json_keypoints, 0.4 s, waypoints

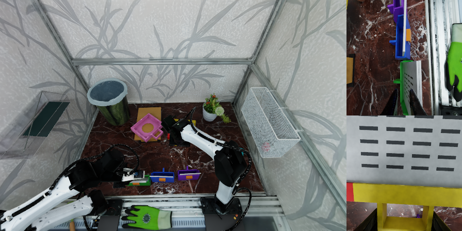R 305 -103 135, 29 -9 -95, -13 -99 5, 64. L 107 124 174, 20 -52 -83, -97 -1 -23, 16. Camera -116 -58 893, 64 -1 -77, -1 -100 0
{"right": {"points": [270.1, -92.3, 249.1, 310.2, -61.5, 132.5, 299.7, -144.5, 137.1]}, "left": {"points": [83.0, 187.2, 273.4, 89.3, 124.2, 169.8, 124.8, 124.6, 178.1]}}

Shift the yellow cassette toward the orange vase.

{"right": {"points": [319.2, -93.3, 238.9, 363.4, -69.3, 124.4, 346.5, -137.6, 125.2]}, "left": {"points": [82.2, 187.6, 273.2, 88.3, 124.0, 169.9, 124.8, 124.6, 178.5]}}
